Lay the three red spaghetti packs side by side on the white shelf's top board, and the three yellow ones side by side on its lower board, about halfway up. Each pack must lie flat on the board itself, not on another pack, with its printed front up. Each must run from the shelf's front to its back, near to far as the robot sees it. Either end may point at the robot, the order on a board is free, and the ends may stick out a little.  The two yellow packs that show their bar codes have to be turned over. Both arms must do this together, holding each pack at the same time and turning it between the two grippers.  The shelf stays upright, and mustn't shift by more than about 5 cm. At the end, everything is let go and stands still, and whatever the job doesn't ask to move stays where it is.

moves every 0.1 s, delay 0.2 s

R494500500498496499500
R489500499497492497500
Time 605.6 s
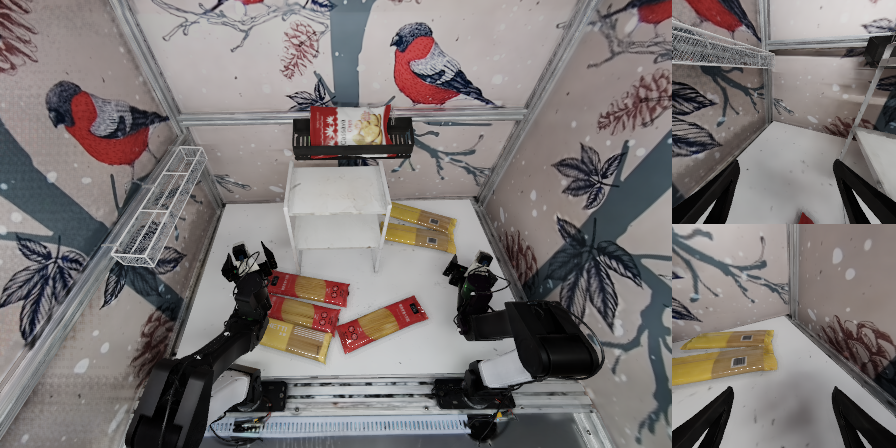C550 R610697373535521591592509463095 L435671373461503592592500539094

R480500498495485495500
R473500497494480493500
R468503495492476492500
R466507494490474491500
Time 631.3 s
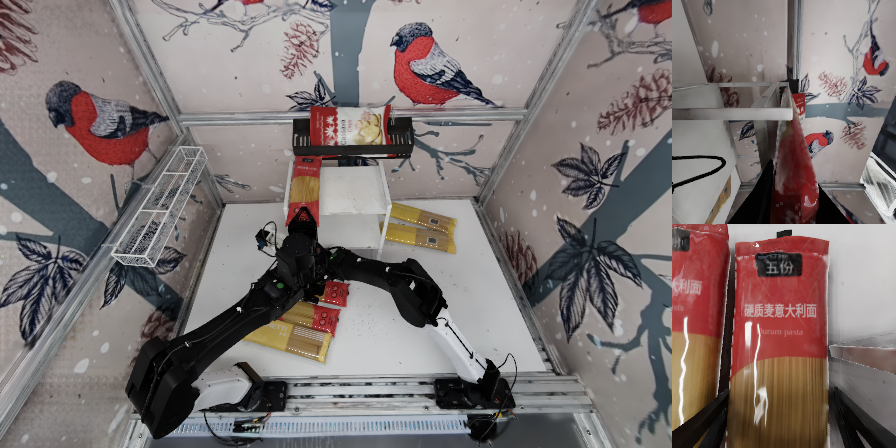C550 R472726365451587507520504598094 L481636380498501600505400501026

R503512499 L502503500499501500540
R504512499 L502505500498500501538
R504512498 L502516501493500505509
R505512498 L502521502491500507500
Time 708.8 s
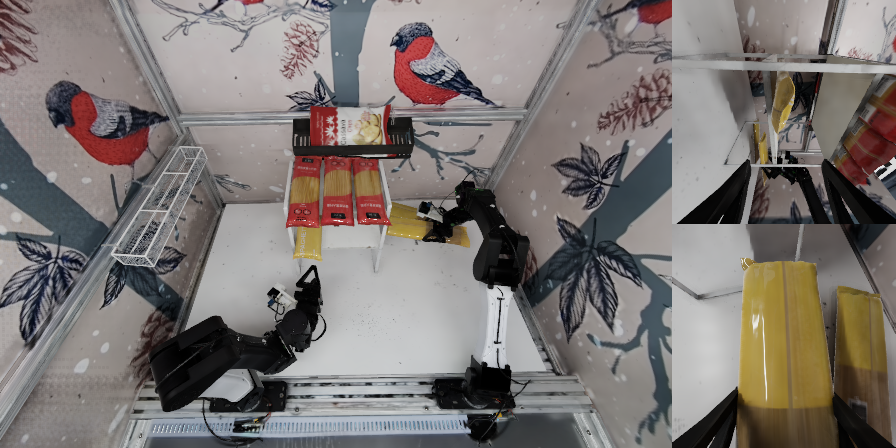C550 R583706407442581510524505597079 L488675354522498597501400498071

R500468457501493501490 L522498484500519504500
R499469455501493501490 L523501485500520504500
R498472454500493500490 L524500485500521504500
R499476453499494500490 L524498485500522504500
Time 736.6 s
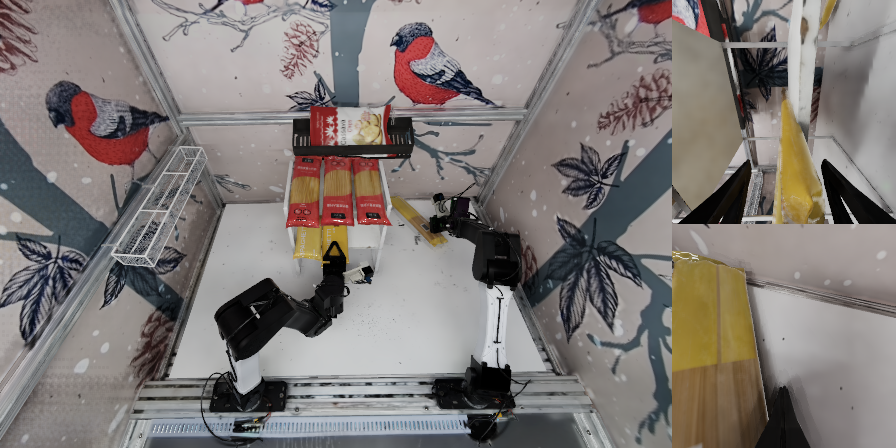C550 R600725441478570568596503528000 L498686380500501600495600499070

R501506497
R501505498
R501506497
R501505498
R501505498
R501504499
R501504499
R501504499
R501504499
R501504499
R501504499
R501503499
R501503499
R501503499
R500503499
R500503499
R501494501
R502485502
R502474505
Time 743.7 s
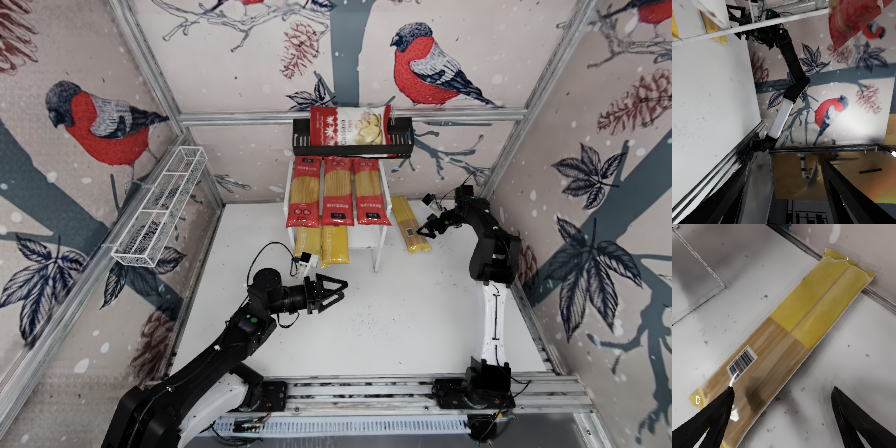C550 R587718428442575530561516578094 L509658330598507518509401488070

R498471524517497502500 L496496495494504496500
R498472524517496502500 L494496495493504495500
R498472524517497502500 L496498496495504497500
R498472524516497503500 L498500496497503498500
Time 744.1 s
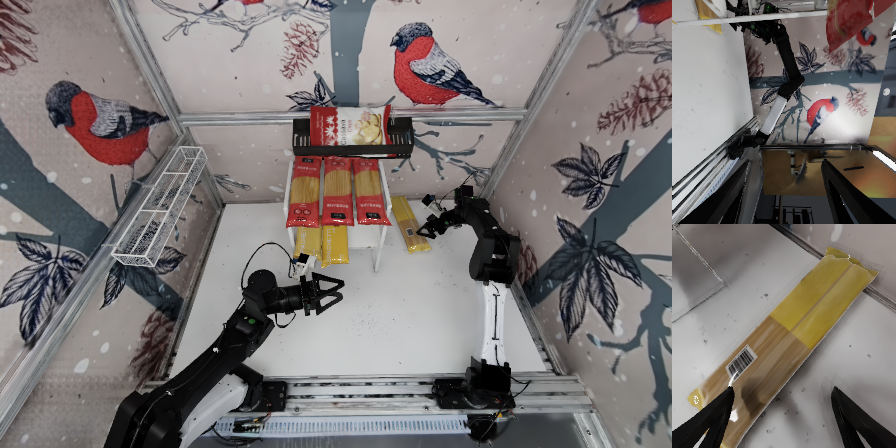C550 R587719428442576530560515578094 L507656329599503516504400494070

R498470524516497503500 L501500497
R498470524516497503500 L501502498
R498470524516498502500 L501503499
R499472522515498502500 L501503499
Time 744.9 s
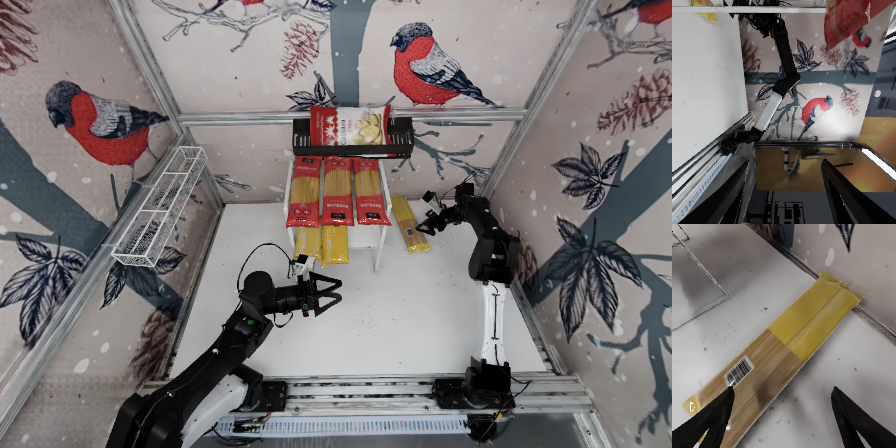C550 R586715432439570535558510581094 L507655328599501514502400498070

R502491504503501499500
R502492502
R501494500
R501494499
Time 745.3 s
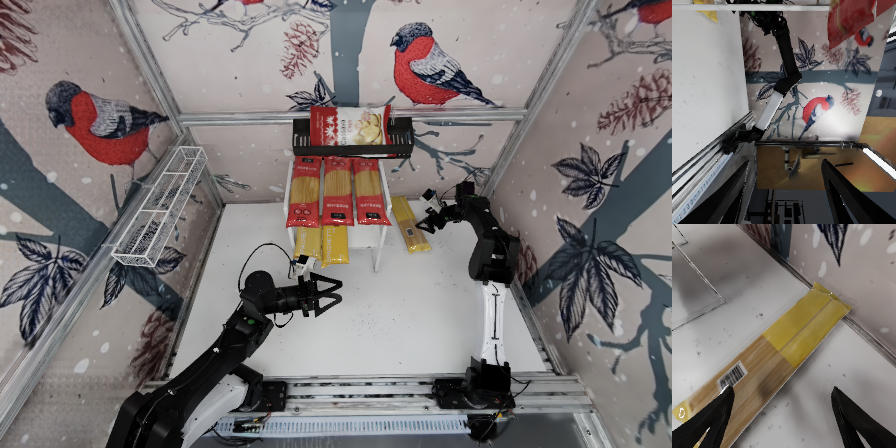C550 R586713434439569538558506581094 L507655328599502513502400497070

R501495499
R501497498
R501500498
R501503498
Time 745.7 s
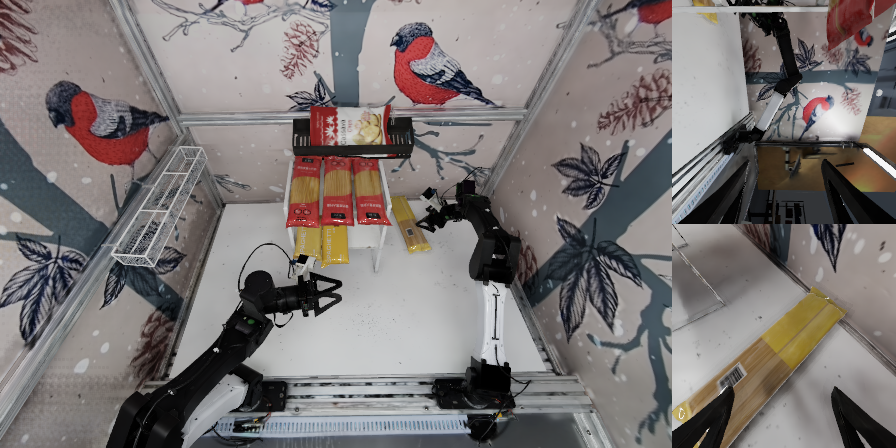C550 R586711434439569539558504582094 L507655329599502514502400497070

R501504499
R501504499
R501504499
R501504499
R501504499
R501504499
R501504499
R499499499498504499500
R497495499497508499500
R494488499496514498500
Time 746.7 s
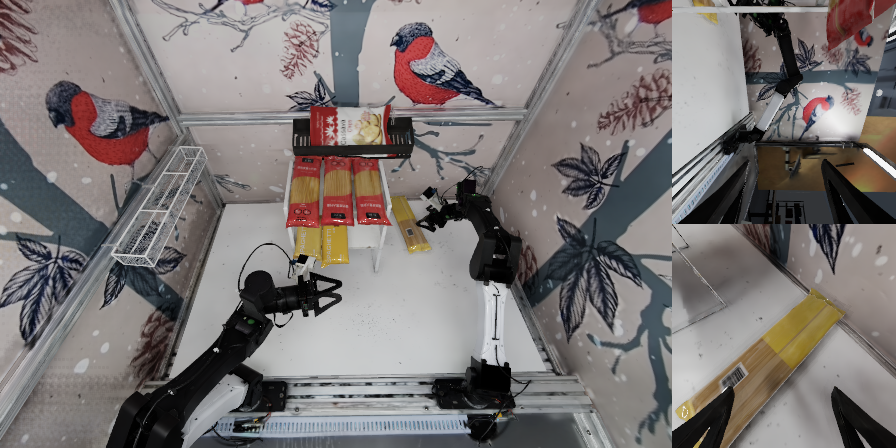C550 R586712434439569539559506581094 L507655329599502514502400497070

R490477503498518497500
R487473506500522496500
R483474508501523496500
R484483507501525496500
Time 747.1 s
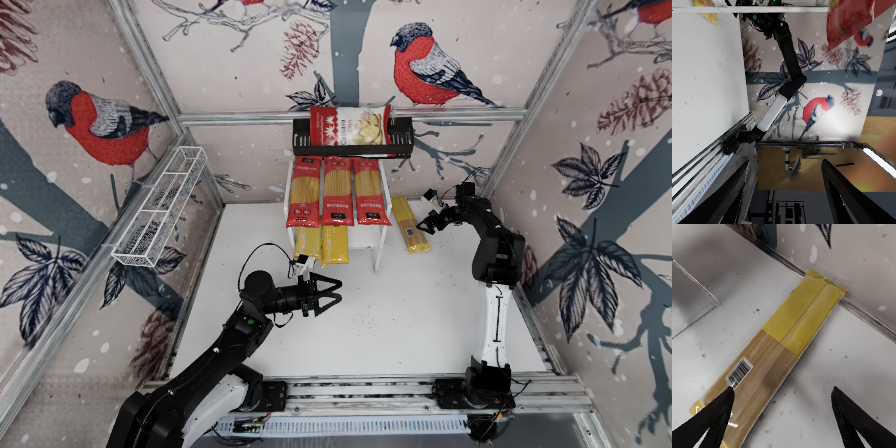C550 R586711430448574541571511569094 L507655329599502514502400497070

R487490507500526496500
R491496505501527496500
R492497505502528495500
R493498505503526495500
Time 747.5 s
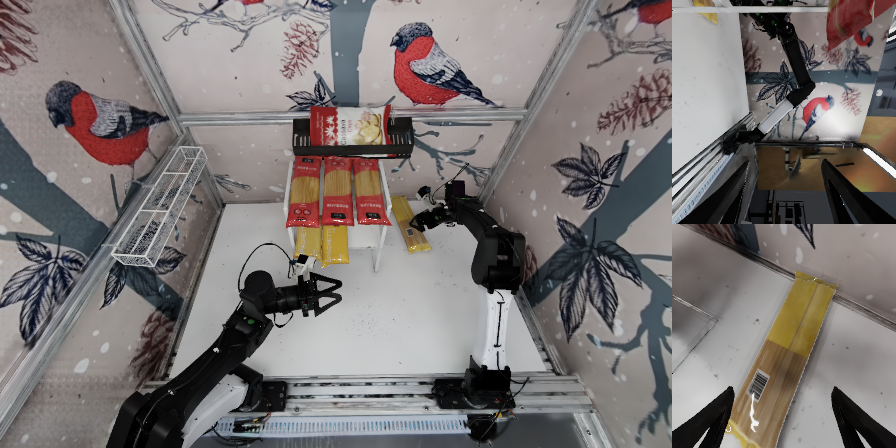C550 R580710428461579547585511551094 L507655329599502514502400497070

R494497508505523496500
R496497509506519497500
R499495510506514497500
R499494511507511497500
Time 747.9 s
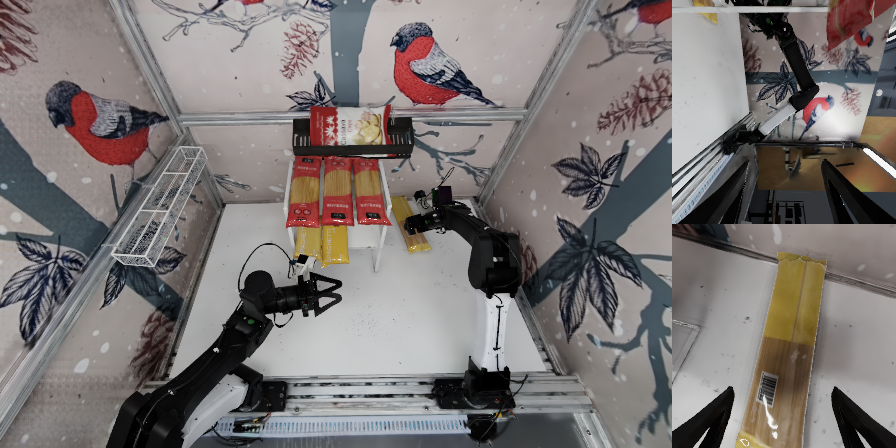C550 R578714425478583551595508529094 L507655329599502514502400497070

R498493511507508498500
R496495510507507498500
R494496509506506498500
R493495510506505498500
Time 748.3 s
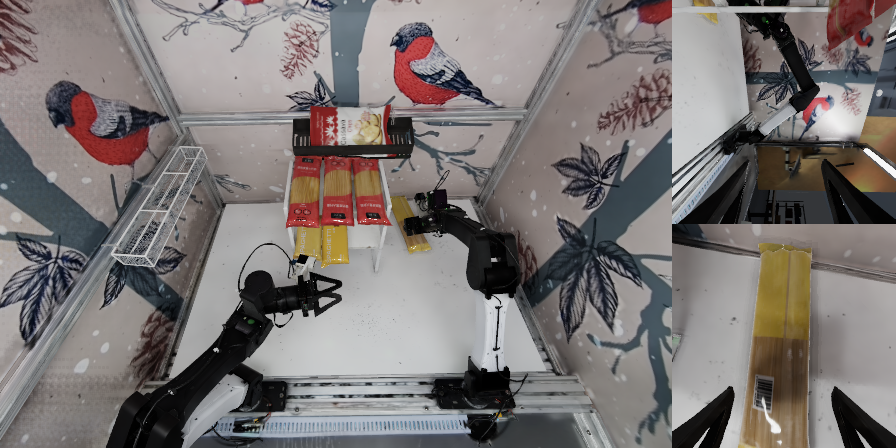C550 R579716425484583553598506521094 L507656329599502514502400497070

R494494510506503499500
R495493510506502499500
R496494509506501499500
R496494508505500499500
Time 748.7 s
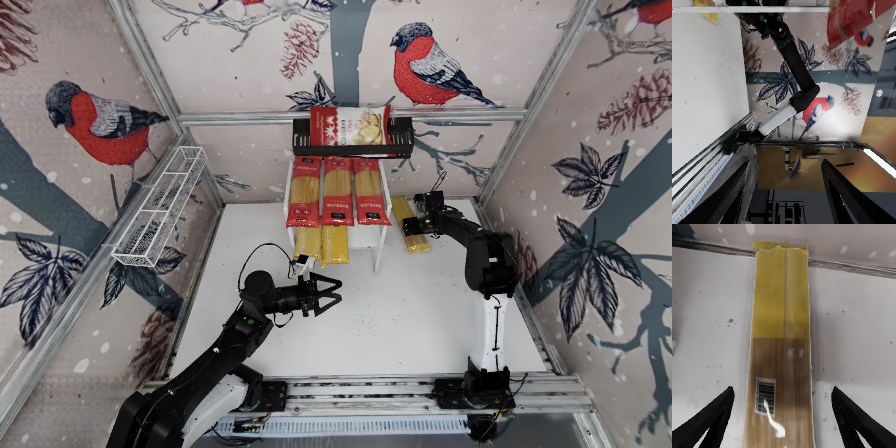C550 R578717426486583554598505518094 L507656329599502514502400497070

R495493508505500499500
R495492509505500499500
R495493508505500499500
R496494506504499499500
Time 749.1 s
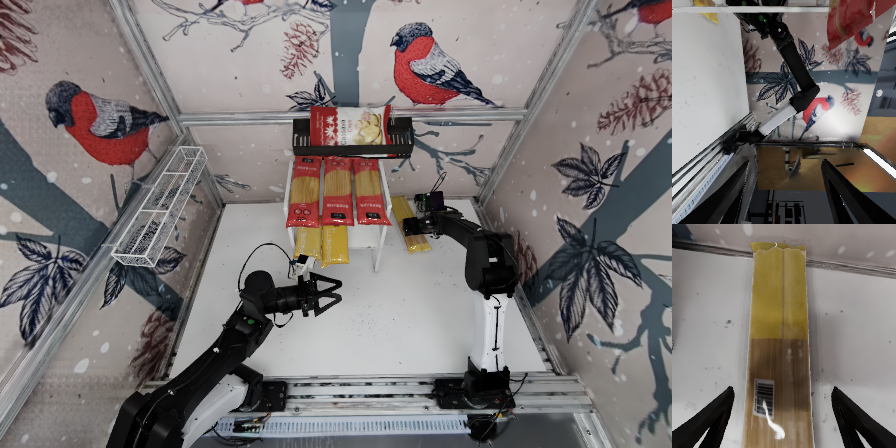C550 R578716426487582556598504517094 L507656329599502514502400497070

R498496504
R500497502
hold
hold
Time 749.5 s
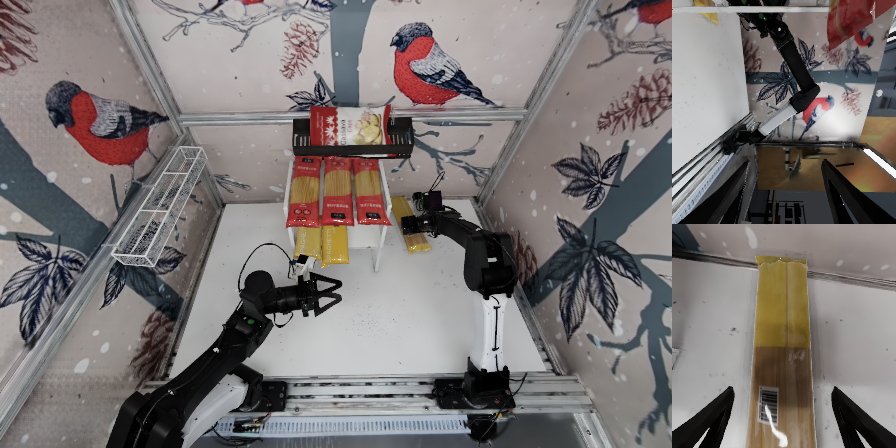C550 R577715428487580558598503518094 L507656329599502514502400497070

hold
R498506506
R496512513
R495519519
R494530522
R494542517496500500500
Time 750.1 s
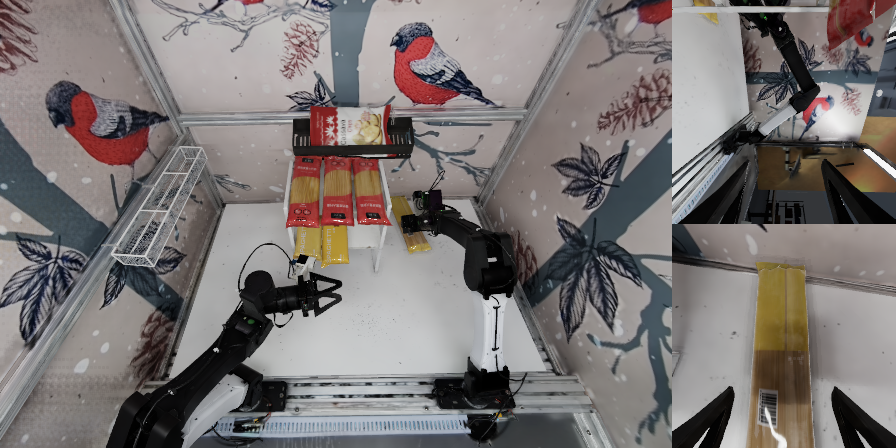C550 R577713432487578561598503518094 L507656329599502514502400497070

R495546513495500500500
R496539511496500500500
R497531511
R497527512
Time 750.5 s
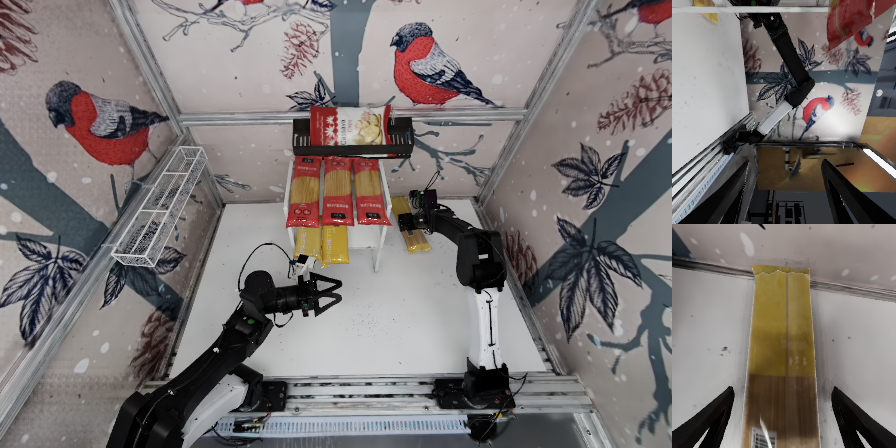C550 R576722436487579559598503518094 L507655329599502514502400497070

R496527512
R497526507
R498525502497500500500
R498522500497500500460
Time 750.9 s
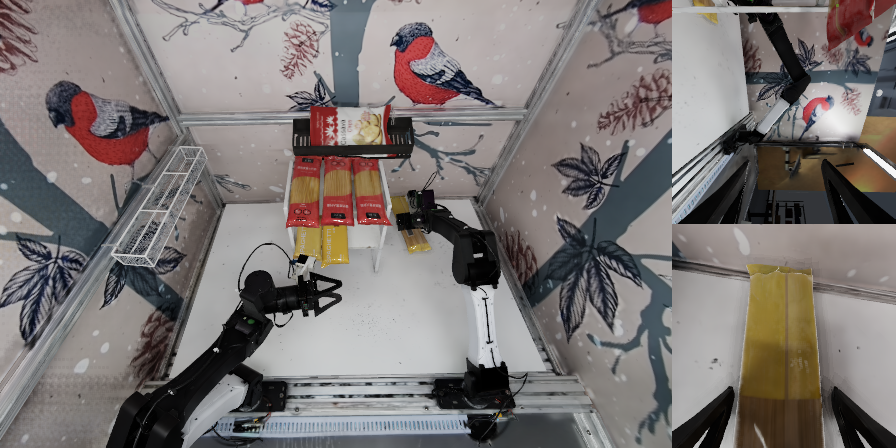C550 R575724440487579560598503518094 L507655329599502514502400497070

R498520500497500500460
R499520500497500500460
R499520500497500500460
R499520499497500500460
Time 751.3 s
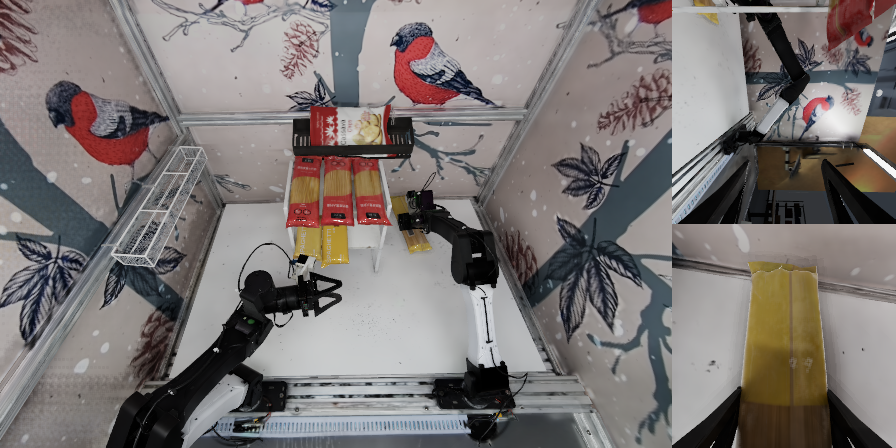C550 R575724440487579560598503518076 L507655329599502514502400497070

R500519497497500500460
R500519495496500500490
R500519494496500500490
R500504497499500500490
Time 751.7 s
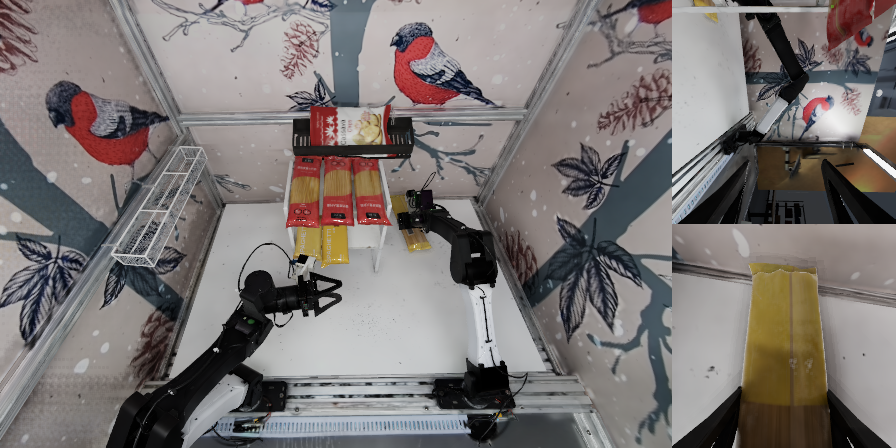C550 R575724441486578561598503518075 L507655329599502514502400497070

R500488499502500501490
R499475502505500501490
R499461502508500501490
R499446502511500502490
R500433502513500502490
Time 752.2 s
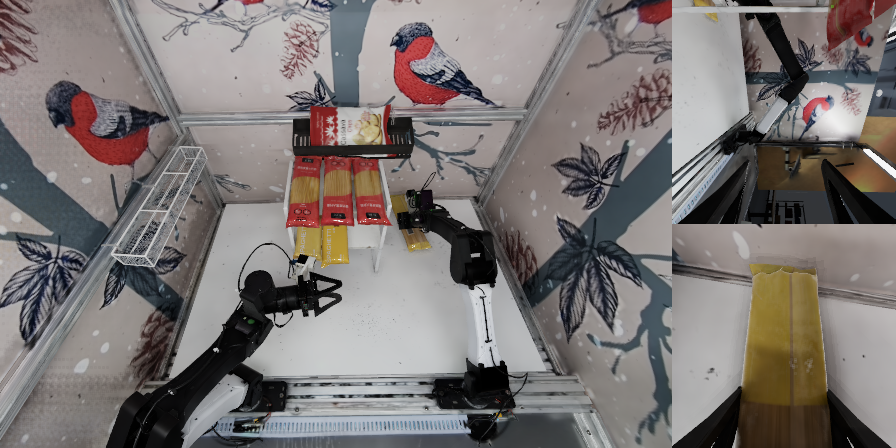C550 R575724441486577562598503518075 L507655329599502514502400497070

R501430496512500502490
R502426491513499502490
R501426496513499502490
R500426505515499502490
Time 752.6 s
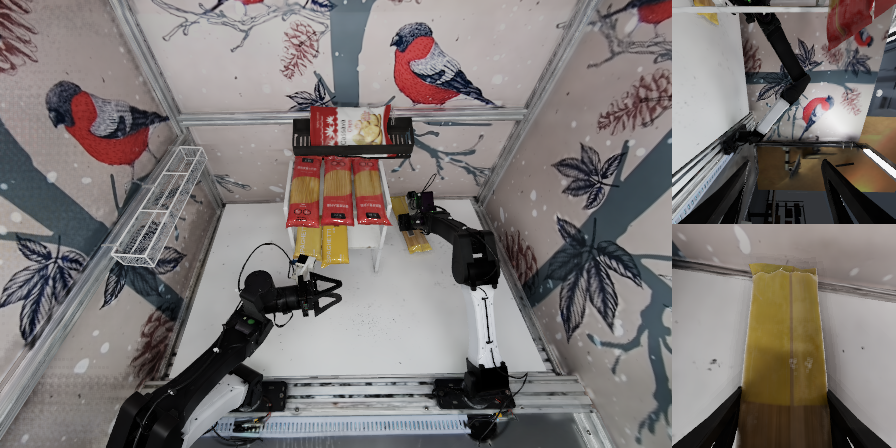C550 R575724435487579560598503518075 L507655329599502514502400497070

R500426514517500502490
R500427515517500502490
R500427515517500502490
R499426515517499502490
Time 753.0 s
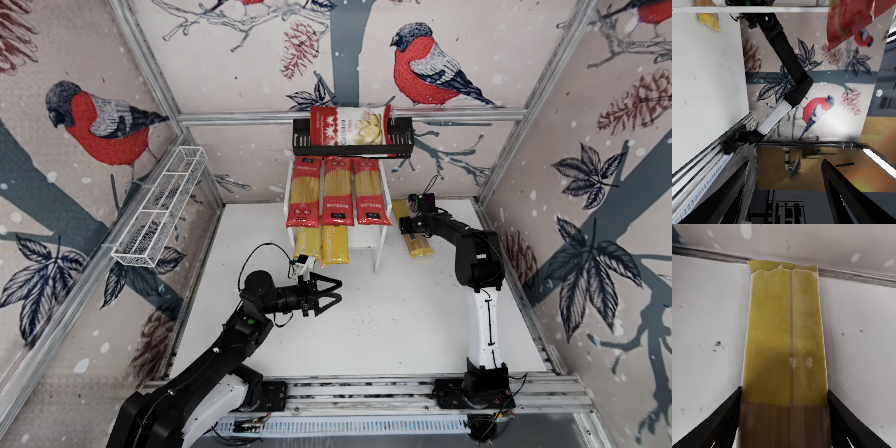C550 R575724434487580559598503518075 L507655329599502514502400497070

R499427516517500502490
R502425502516497501490 L501501499
R505429487512494500490 L501502500
R505441480509493500490 L501502500
R506453475505490499490 L502503499
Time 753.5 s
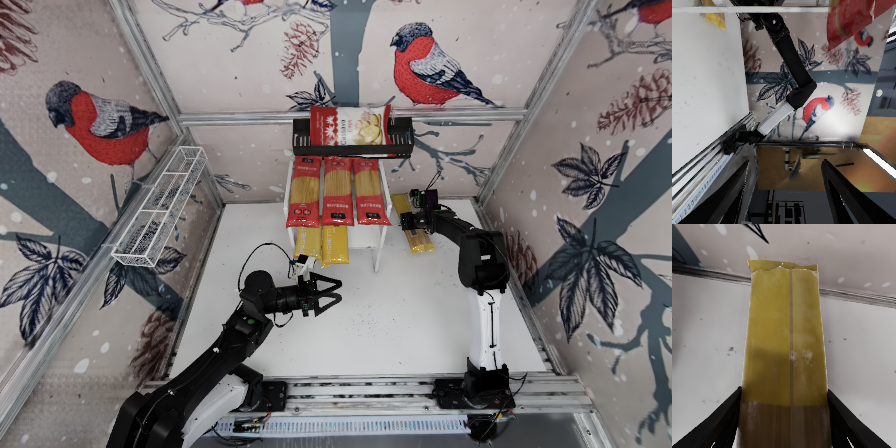C550 R575712432486576564598502519075 L507655329599502514502400497070

R509465468502488498490 L502503499500501499500
R510473461499486497490 L502503499
R507478469499488498490 L501503499
R505476469499487498490 L501502498
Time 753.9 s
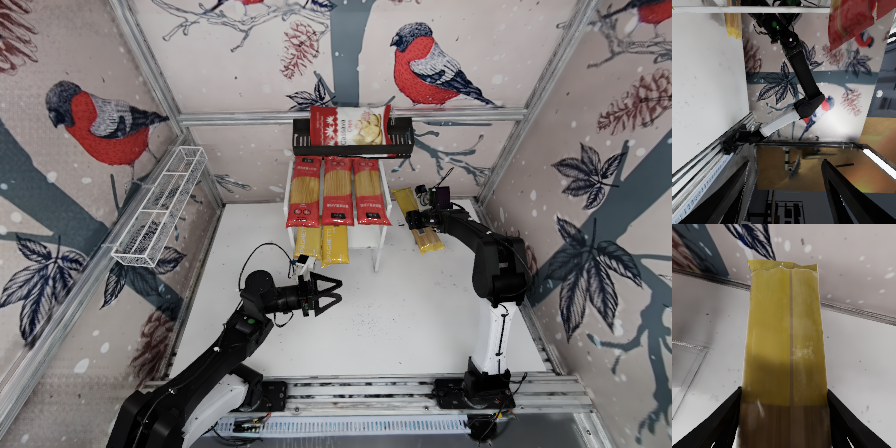C550 R578702423482575563596500528075 L507656329599502514502400498070

R503475466499485498490 L501503498
R503475457498483498490 L502504497
R502479465498485499490 L501505497
R502480464498485499490 L501506497500501500500
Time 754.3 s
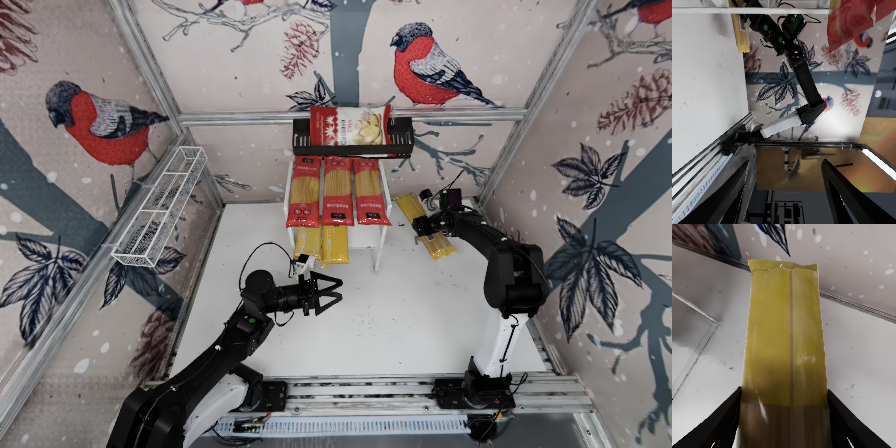C550 R581698413478578559592497539075 L507655329599501514501400497070

R501483461497484499490 L501506498
R501486452495482499490 L502507498500501499500
R500488459495484500490 L502506498
R499487459496484501490 L501503499
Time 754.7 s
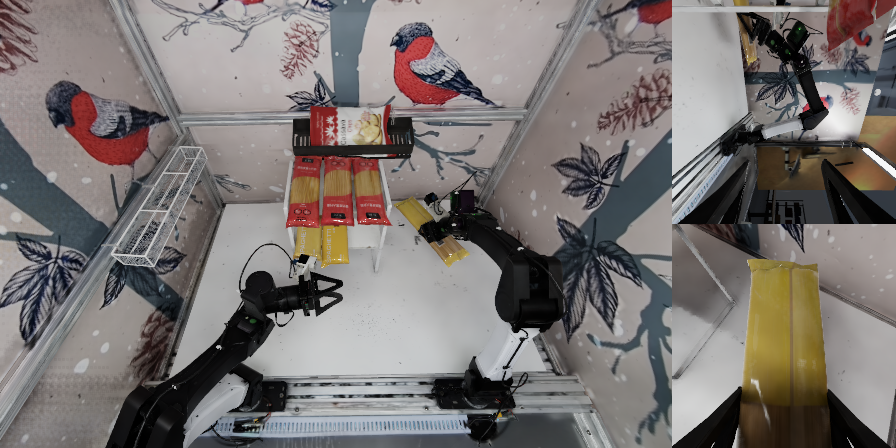C550 R583692402473580553586495551075 L507657329599501513501400497070

R497488456495483501490 L501500499
R497490447494481501490 L501500499
R495492455494483502490 L501502499
R493492453494483502490 L501503500
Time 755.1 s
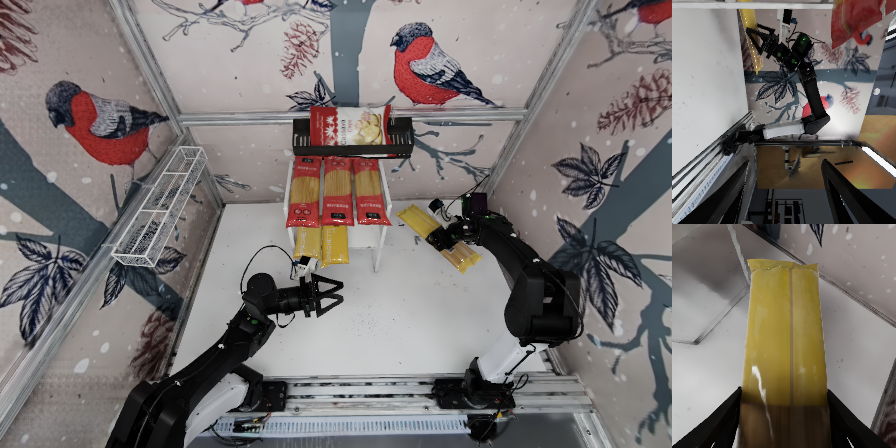C550 R585689393470582549580493560075 L508657328599500512500400496070

R491493451493482502490 L501504501500500500500
R490494444492480503490 L501504501
R490495451492483504490 L501504501
R486494450492482504490 L501503500500501499500
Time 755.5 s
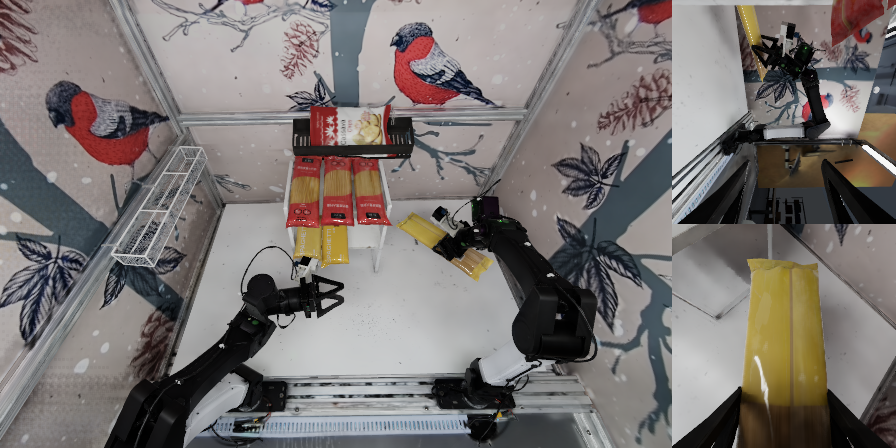C550 R586685382467584543570492571075 L508658328599499512500400496070

R482495448491481505490 L501503500
R479494442490479505490 L501504500
R481497451490483506490
R476496452490483507490 L501501499
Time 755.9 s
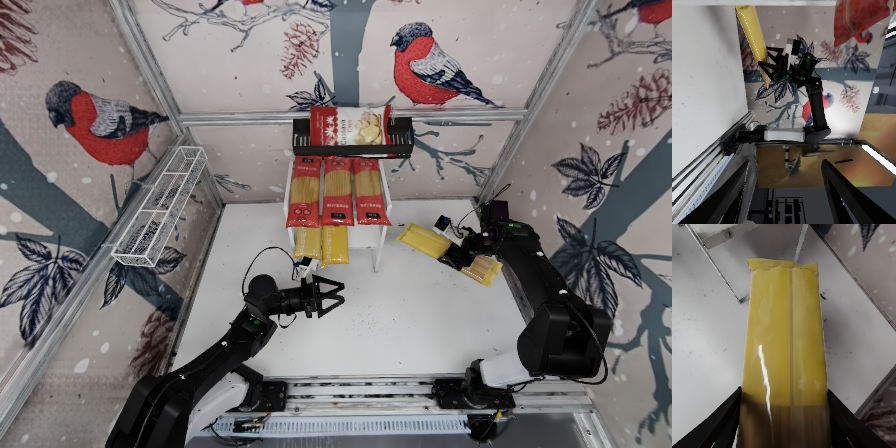C550 R585681371464586537559490580075 L508659329599499511499400496070

R471496450489481508490 L501503499
R467495447488480508490 L501504499
R460492445488478509490 L501505499
R456489446488477509490 L501504500499501500500
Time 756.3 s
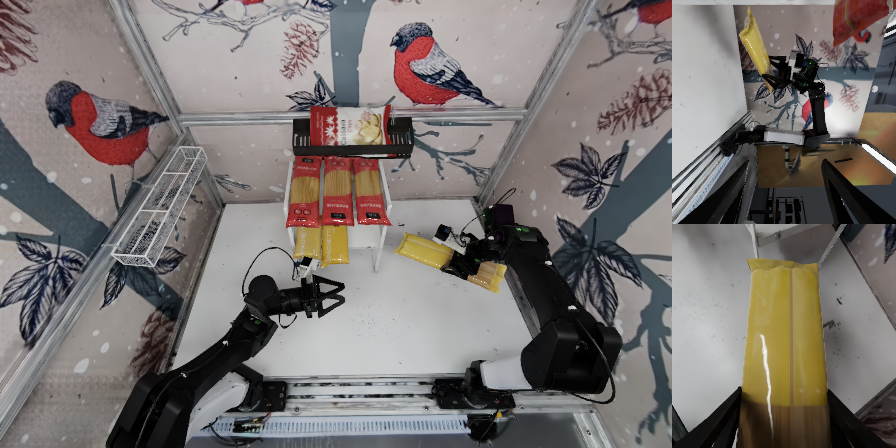C550 R581678362461587530547491588075 L508659328599498511499400495070

R456489449488478509490 L501504500
R455487453488478510490 L501505500
R455483456488479510490 L501505500
R455480459489480510490 L501504500
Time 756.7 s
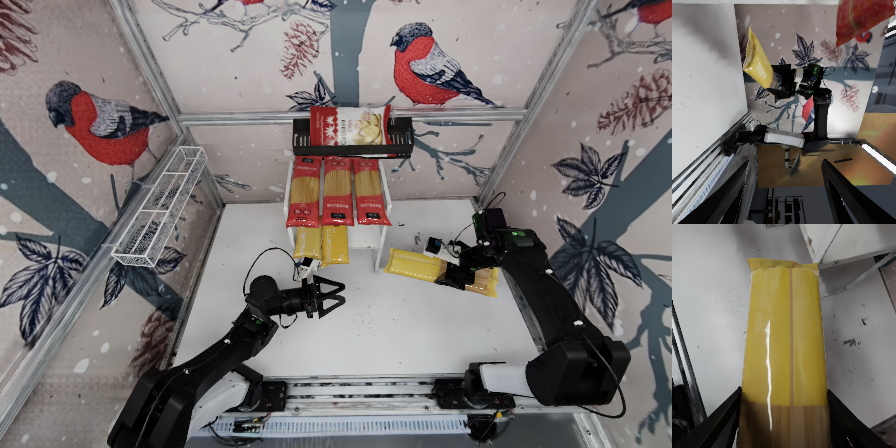C550 R571676351455587519528494596075 L509660329599498511498400496070

R456480460489481510490 L501504500499502499500
R459483462488483509490 L501504500
R465485464488485509490 L501505499
R470488468487487508490 L501503499
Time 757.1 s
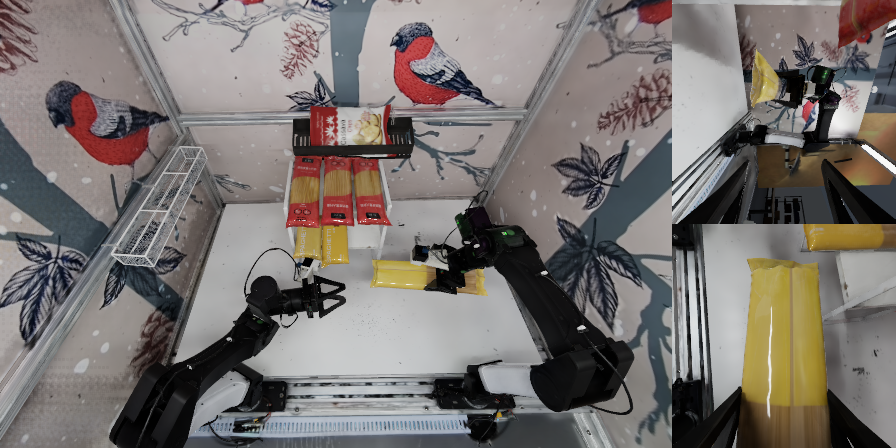C550 R559671345450586510509494599075 L509661329599498511498400497070

R477491472487490507490
R480493474487491506490 L500502499
R482495476486492506490 L500502498
R483497477486493506490 L500503499
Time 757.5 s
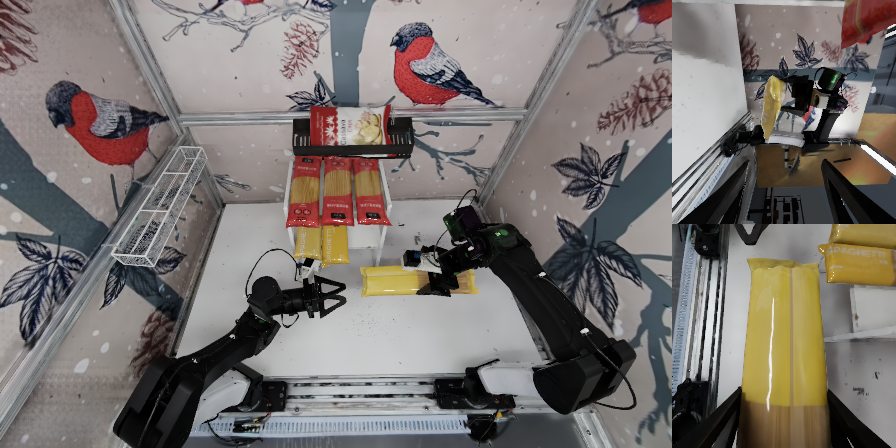C550 R553667341447585505499493600075 L509661330599497511497400496070

R483497478486493505490 L500504499
R483497478486493505490 L500504499
R483496478486493505490 L500504499
R485497478486494505490 L500503499
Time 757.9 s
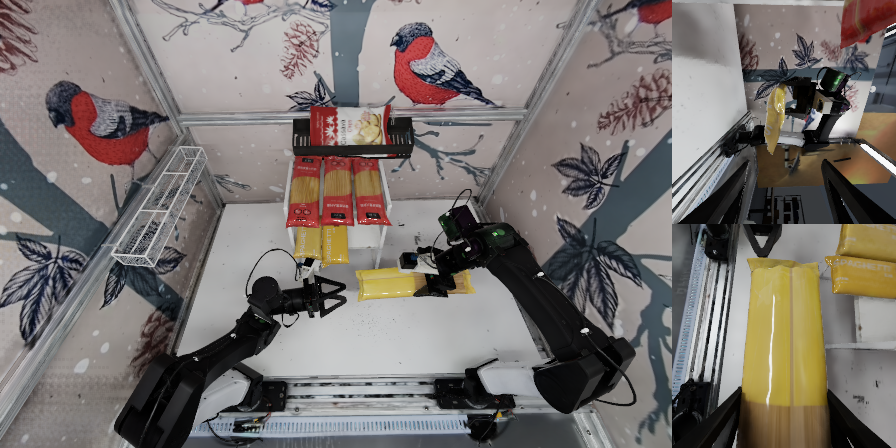C550 R550666339447585503494493600075 L509661330599497510497400496070

R488498479486495505490 L500503499
R490499480486496505490 L500503499
R492499482486497504490 L500503499
R492499482486497504490 L500502499
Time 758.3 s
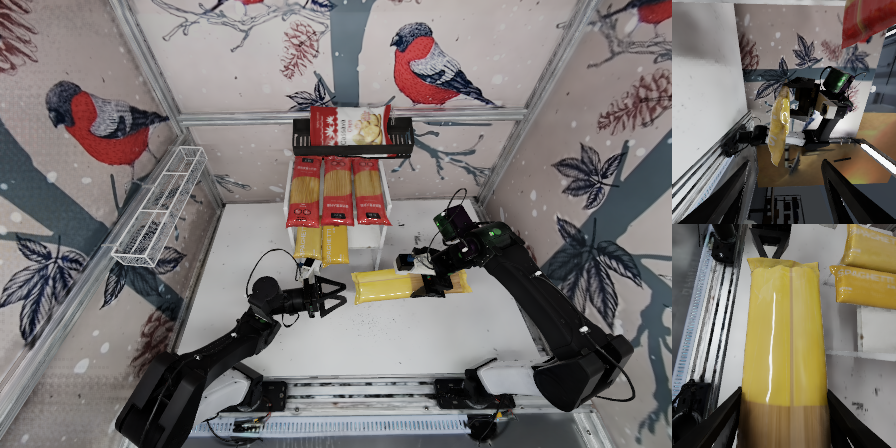C550 R548665338446584501491493599075 L509662330599497510497400496070

R492499482486497504490
R492500482486497504490
R493500483487497504490
R495500484489498503490
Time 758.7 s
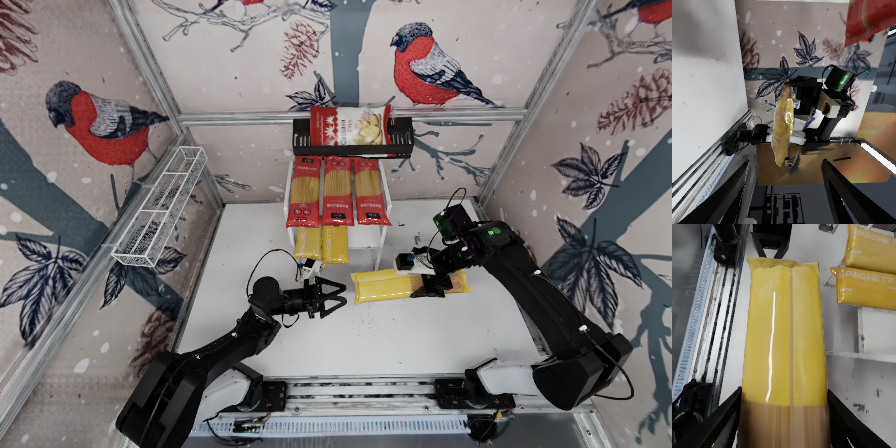C550 R547666338445584497490497599075 L509662329600497509497400497070

R497498487492499503490
R498498491495499502490
R499499494497500501490
R500500498
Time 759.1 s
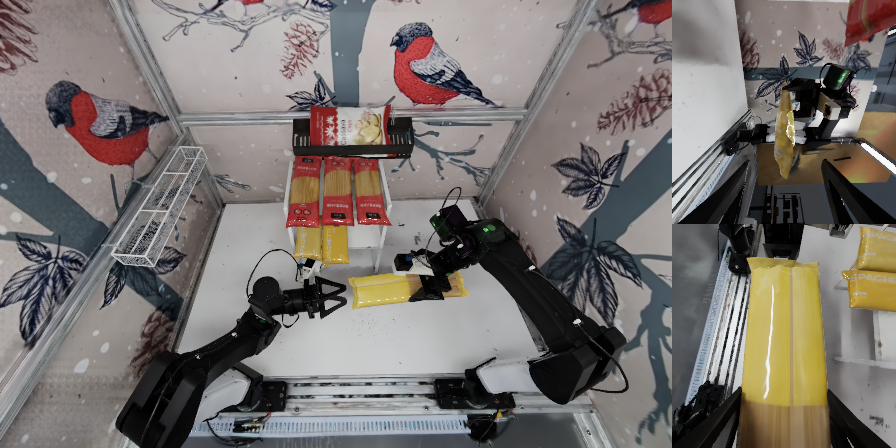C550 R546665334443582490489504599075 L509662329600497509497400497070

hold
hold
hold
L509499501500500502500
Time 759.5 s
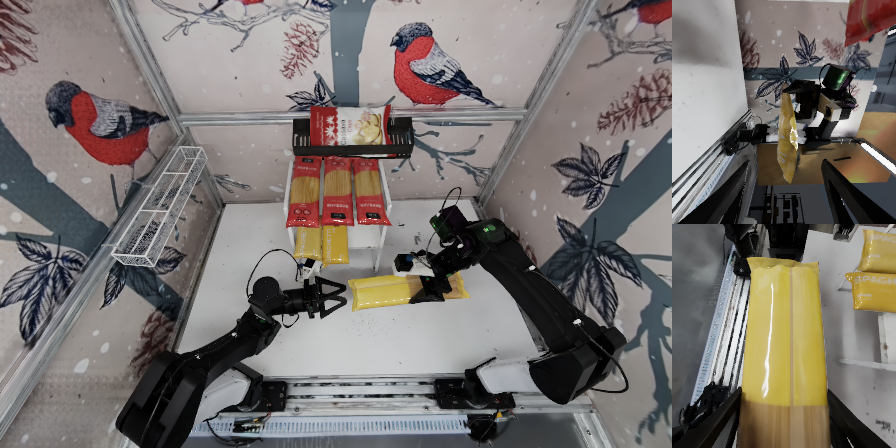C550 R546665334443582489489505599075 L509662329600497509497400497070

L518498502
L528497505500499503500
L533495511501497504500
L533496514501495504500
L532497514502495503500
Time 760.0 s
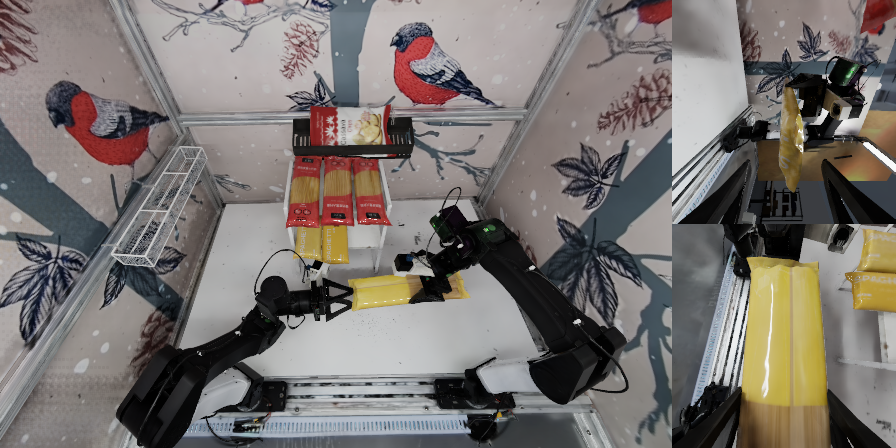C550 R546665334443582489489505599075 L518662328600500505500400499070

L527499514502495503500
L524498513502495502500
L515495512503495501500
L509494510503496500500
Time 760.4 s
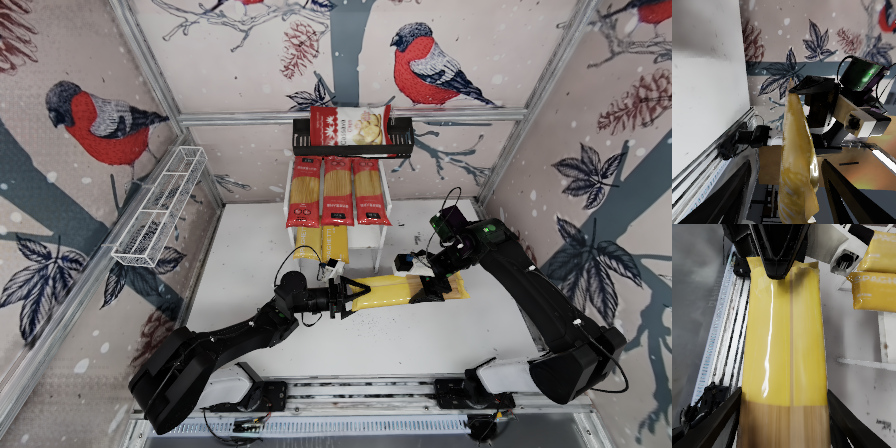C550 R546665334443582489489505599075 L526664329600504506504400500070

L504494509503496500460
L503494507502497500460
L503494506502498500460
L503494505502498500468
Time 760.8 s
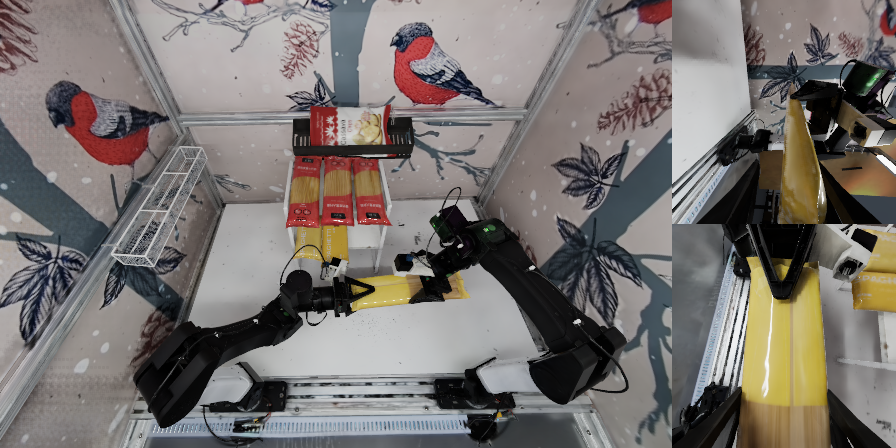C550 R546665334443582489489505599075 L527663330600504508504400499028

L503498504501499500476
L502498503501499500481
L502498503500499500482
L502498503500499500482
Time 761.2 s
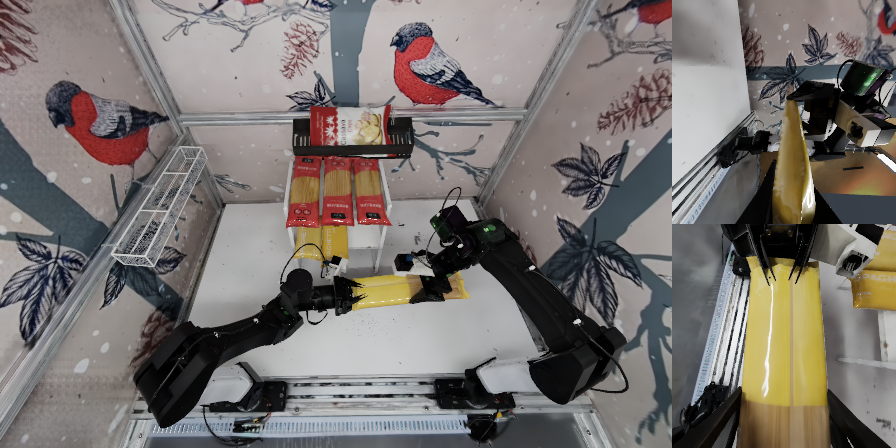C550 R546665334444582490490505599075 L527663331600504508504400497018

L502498502
L501498502
R498499499 L501498502
R498499499 L501498502
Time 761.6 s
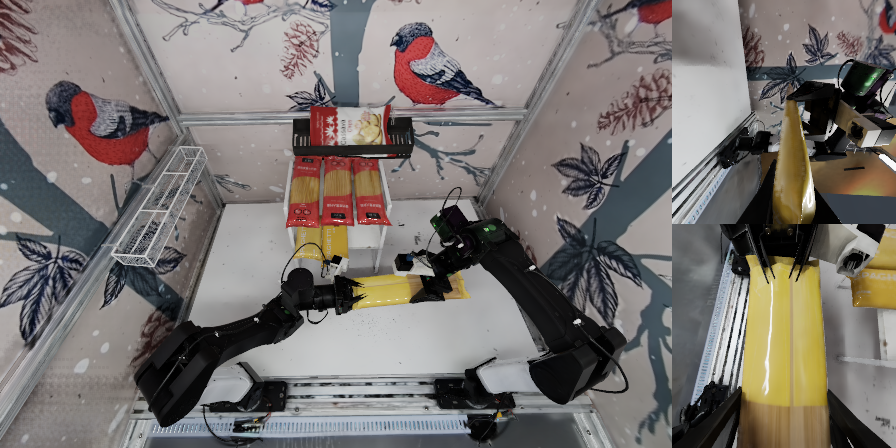C550 R546665334444582490490505599075 L528663331600504508505400497018

R498499499 L500498502
R498494500506499502490 L500493501505499500490
R497488501512499503490 L500488501510499500490
R497481502519498504490 L500482500517498501490
R495475504525498505490 L499477499522498501490
R494471506529498505490 L498474499524498502490
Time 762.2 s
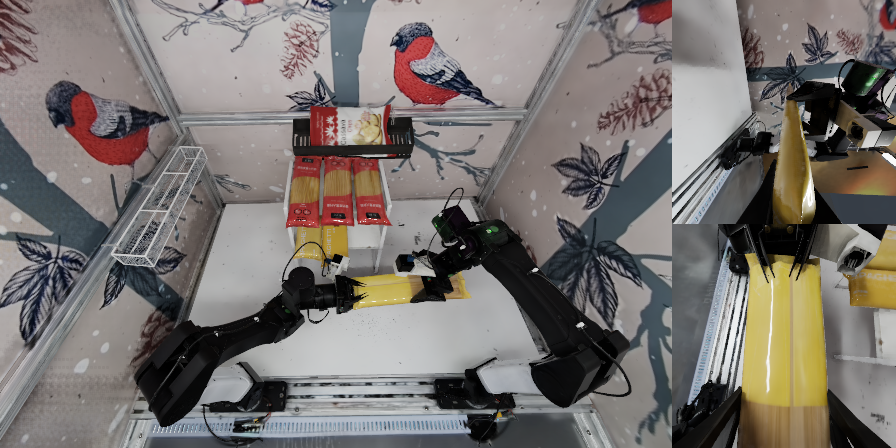C550 R547664334444583496490499600075 L528661331600505508505401490018

R493469508531498506490 L497474500526498502490
R493468510532498506490 L497474501526497503490
R492467512533497506490 L497475501526497503490
R492464513534497506490 L497474501527497503490
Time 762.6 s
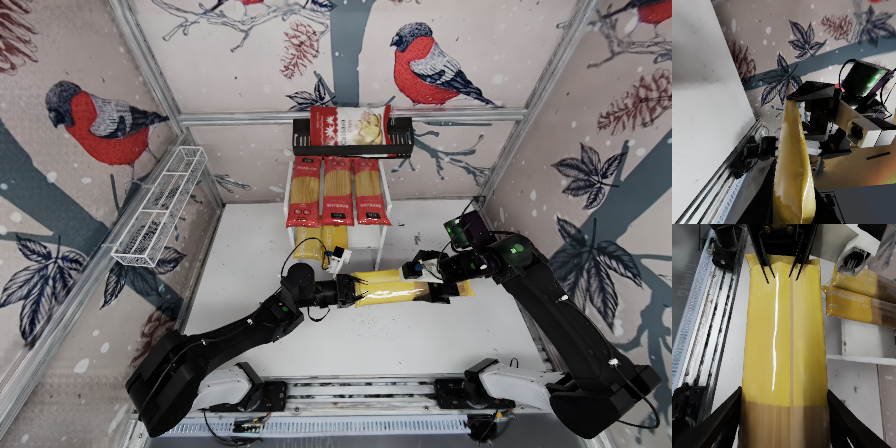C550 R547657333441580516491474596075 L529655329599505510508406466018

R491462514535498506490 L496474501527497502490
R491459515536498506490 L496474501528497502490
R491457515537498506490 L497473501528497502490
R492454515538499506490 L497472501529497502490
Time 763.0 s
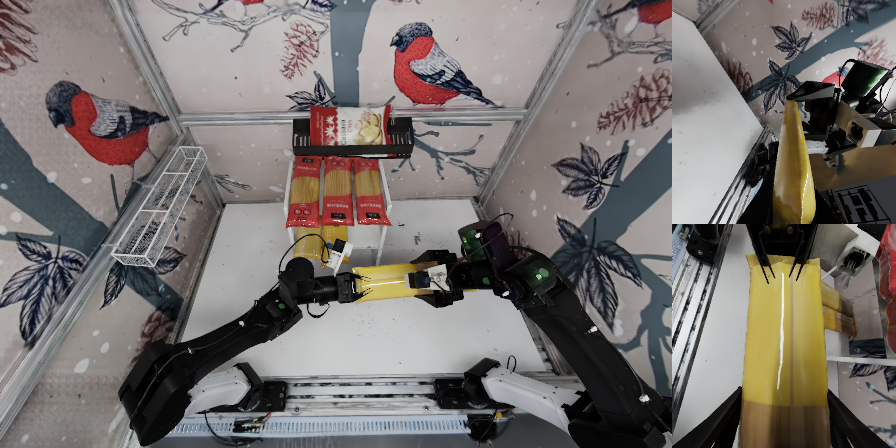C550 R547650333439571534491451587075 L529648328599505512511418444018

R492451515539499507490 L497471501529498503490
R492449514540499507490 L497471500530498503490
R493447514540499507490 L496471500530498503490
R493445512541500507490 L496472499530498502490
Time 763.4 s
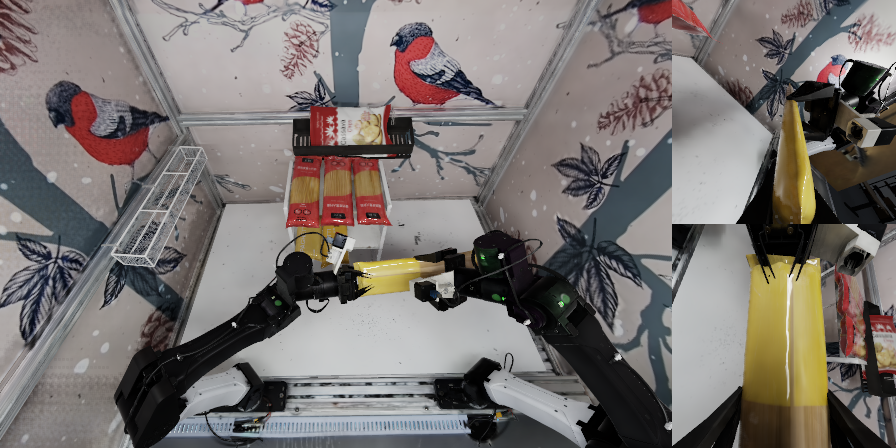C550 R548642333437558551493430571075 L529641328599506513514436425018

R494444511541500508490 L496472499531498502490
R495442509542501508490 L497471498531498502490
R496440508542501508490 L497470498532498503490
R498438506542501508490 L497469498532499503490
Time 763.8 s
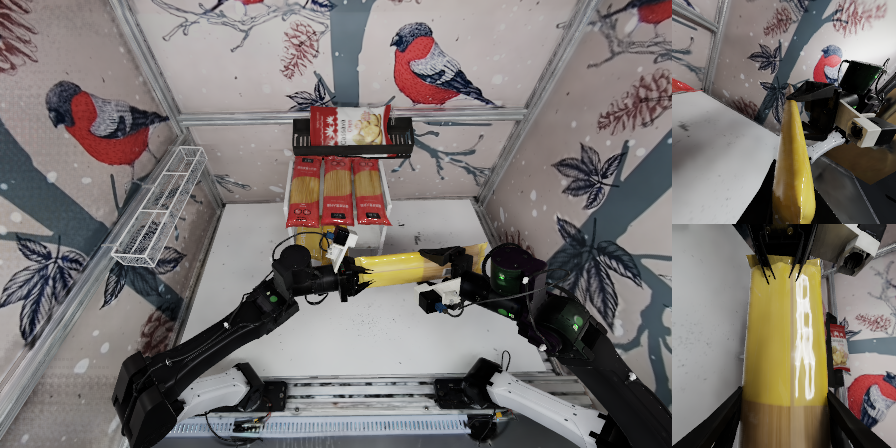C550 R548634333434539564495413549075 L529634327599505516516459410018

R499437505542501509490 L496470498532498503490
R500438503542502509490 L496472498531499503490
R501438501542502509490 L497473497531499503490
R503438499542503509490 L498472496532500503490
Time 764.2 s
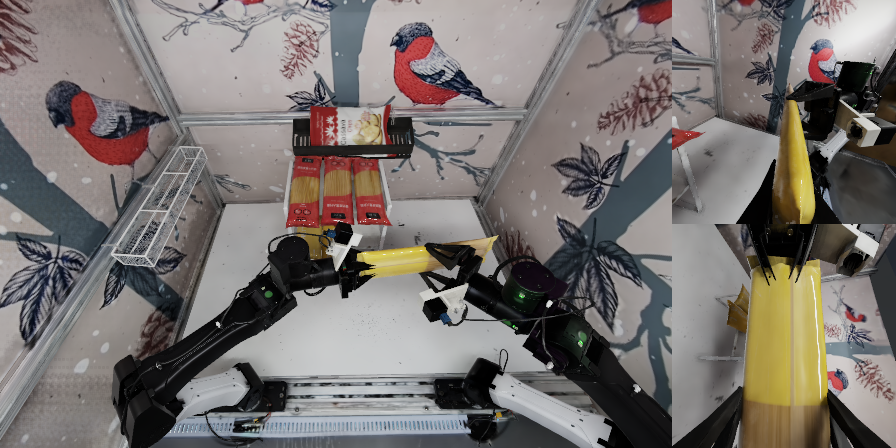C550 R548626332432517571498402521075 L529626327598504518518488402018

R504439498541503509490 L498473496532500503490
R505440496541504509490 L499473496532500503490
R506442495541504509490 L500474495531501504490
R508443494540504509490 L501475495531501504490
